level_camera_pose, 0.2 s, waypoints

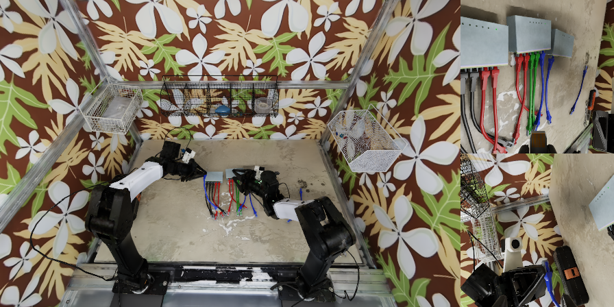R 8 713 489, -75 16 64, -1 97 -26, 42. L -136 731 510, 74 63 22, 64 -77 4, 11. Camera 886, -1 76 65, 100 2 0
R502678372425516564499597474042 L466683378574563522564423504011

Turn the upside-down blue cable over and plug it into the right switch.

L475680378588543522541410511000
